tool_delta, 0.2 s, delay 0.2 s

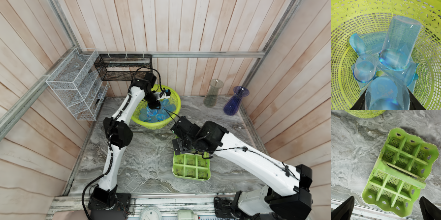R 97 579 271, -7 92 39, 96 -5 28, 94. L -50 633 562, 34 91 25, 30 15 -94, 44. Camera 799, 0 77 64, 100 0 0

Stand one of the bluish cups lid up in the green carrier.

R535475498498540505500 L504524443495501476456
